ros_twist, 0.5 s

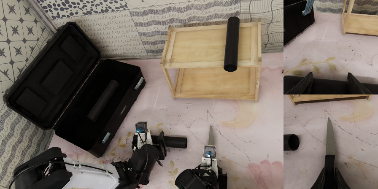R 260 -118 29, 81 6 -59, 1 -100 -8, 18. L 339 80 51, 91 4 -42, 6 -100 4, 61. Camera 0 -205 866, 50 36 -79, 19 -93 -30

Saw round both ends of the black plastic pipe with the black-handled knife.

right_twist: {linear: {x: -0.025, y: 0.082, z: 0.087}, angular: {x: 1.09, y: 0.01, z: -0.04}}
right_gripper: {position: 0.000}
left_twist: {linear: {x: 0.000, y: 0.001, z: 0.000}, angular: {x: 0.00, y: 0.00, z: 0.00}}
left_gripper: {position: 0.060}
